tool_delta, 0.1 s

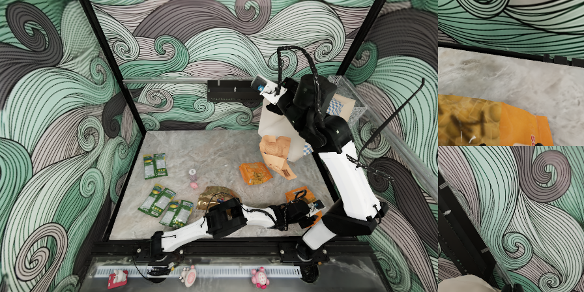R 175 295 515, -19 3 98, 47 -87 12, 3. L 444 832 307, 89 40 24, 26 2 -97, 31. Camera 887, 0 76 65, 100 0 0

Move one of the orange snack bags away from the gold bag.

R500500500500500500497 L495507491499496498499
